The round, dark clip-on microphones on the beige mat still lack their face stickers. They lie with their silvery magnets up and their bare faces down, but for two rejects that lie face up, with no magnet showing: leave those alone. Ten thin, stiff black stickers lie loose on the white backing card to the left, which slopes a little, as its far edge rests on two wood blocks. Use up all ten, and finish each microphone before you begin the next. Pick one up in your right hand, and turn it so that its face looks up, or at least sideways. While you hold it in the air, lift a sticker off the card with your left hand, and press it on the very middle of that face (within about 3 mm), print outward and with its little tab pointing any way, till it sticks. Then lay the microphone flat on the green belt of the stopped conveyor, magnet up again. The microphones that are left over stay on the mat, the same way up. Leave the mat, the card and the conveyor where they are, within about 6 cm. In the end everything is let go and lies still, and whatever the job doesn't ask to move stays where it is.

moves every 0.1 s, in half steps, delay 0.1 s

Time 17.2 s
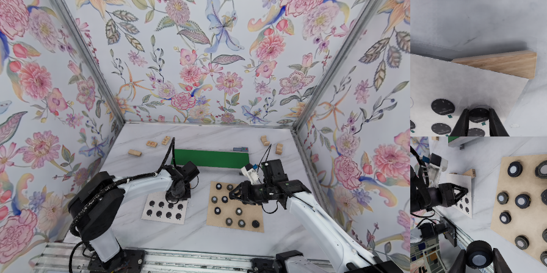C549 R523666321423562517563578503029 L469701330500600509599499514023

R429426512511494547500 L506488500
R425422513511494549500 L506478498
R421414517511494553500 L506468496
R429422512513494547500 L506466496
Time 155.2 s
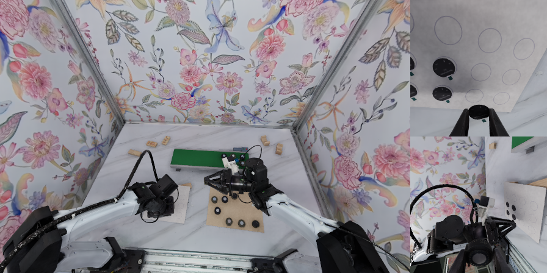C549 R498655330403515519514599494030 L457692313521597512597478513023

R485424483510498560490 L528406498503516450500
R493422480511498553490 L534400500503518448500
R501424482517500541490 L532416500504516460500
R505432482520502529490 L539406510507516457500
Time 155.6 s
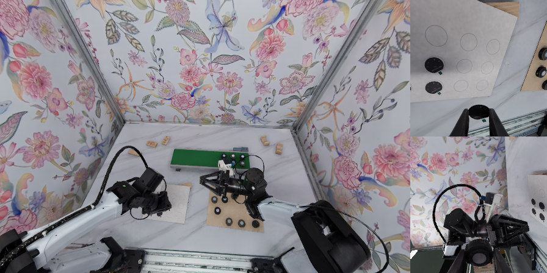C549 R494652329402496519493599487030 L459682314542590511590457510023

R505446482521502519490 L543394515509518453500
R507462484519502513490 L537404514510514459500
R507470486517502509490 L541394518513516455500
R507472486517502509490 L545390517513516449500
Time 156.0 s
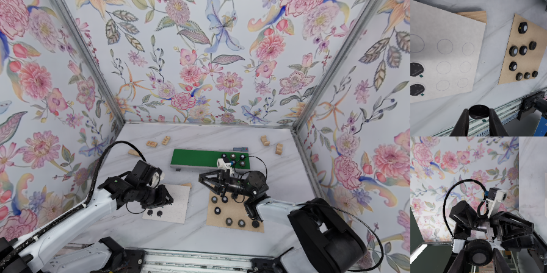C549 R494648329402490519488599490030 L463674316556582509582443506023

R507474486516502507490 L537400518511514457500
R507474484516500507490 L545392521515516451500
R507474484516500507490 L554384525515518447500
R507474486516502507490 L546398523513514455500
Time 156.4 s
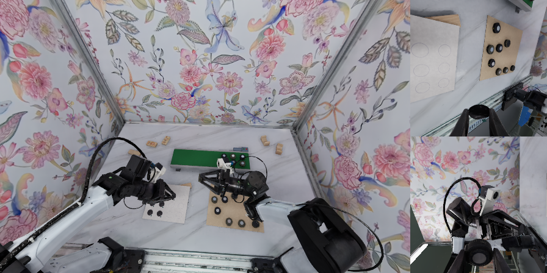C549 R494648329402490519488599489030 L467665319570571507571429504023

R507474486516502507490 L550394525513514453500
R507474486516502507490 L549392523513514451500
R507474486514500507490 L548394523511514453500
R505476490514500505490 L546398523511512451500
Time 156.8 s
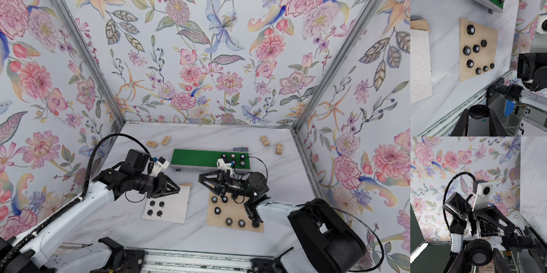C549 R494647328403488519487599492030 L472658322582558504558418502023

R504484494510500503490 L541404520509512453500
R502494496 L537410516509510455500
L531420512508510461500
L529428508506510460500
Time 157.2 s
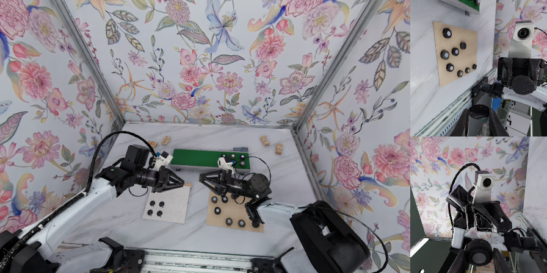C549 R494644327403486519485599496030 L477652325589545502545411501023

L526438504504510460500
L524444501501512458500
L518448499504510466500
L516444501504510466500
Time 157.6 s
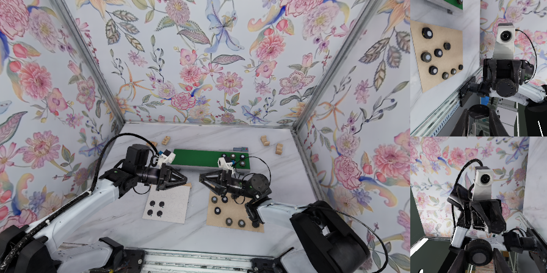C549 R495644327403486519485599497030 L480649326595532500532405503023

L516444499504510464500
L516450499504508472500
L514454497507508478500
L510450497511508483500
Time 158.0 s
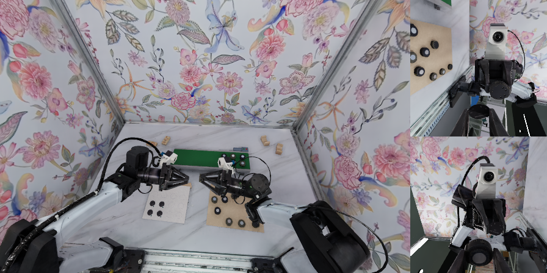C549 R495644327403486519485599497030 L482648327598521498521402507023

L506454494513508487500
L504464492511506491500
L504466492509506491500
L504466492509506491500
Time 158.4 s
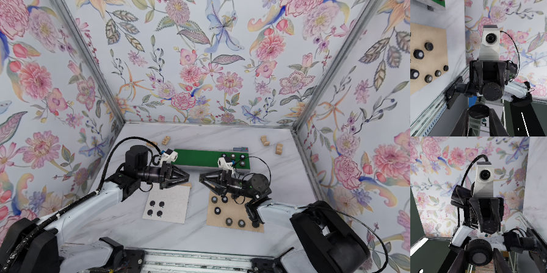C549 R495644327403486519485599497030 L482646327598519498519402506023

L502468492510506493500
L502474494508504496500
L502478496508502496500
L502482498506500498500
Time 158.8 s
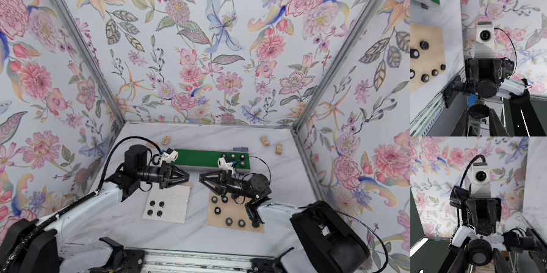C549 R494645327403486519485599496030 L482644326599516496517401504023

L502486500
L502492502
L502496502
hold
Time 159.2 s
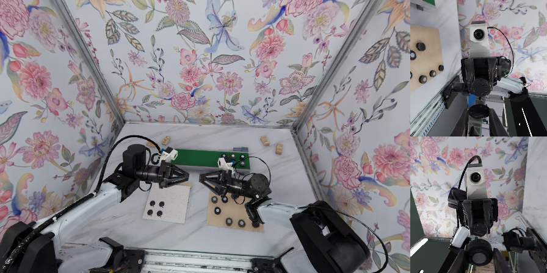C549 R494645327403486519485599496030 L482642326599515496515401502023

hold
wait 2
L508502502
L516502501
L520502503
